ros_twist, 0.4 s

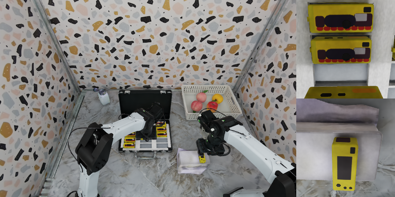R 202 -220 132, 1 1 -100, 5 -100 -1, 59. L 320 59 71, 20 1 -98, 4 -100 0, 60. Camera -126 47 873, 67 0 -74, 1 -100 0

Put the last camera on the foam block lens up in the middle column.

right_twist: {linear: {x: 0.000, y: 0.001, z: -0.001}, angular: {x: 0.00, y: 0.00, z: 0.00}}
right_gripper: {position: 0.060}
left_twist: {linear: {x: -0.001, y: -0.003, z: 0.001}, angular: {x: -0.01, y: 0.00, z: 0.00}}
left_gripper: {position: 0.047}
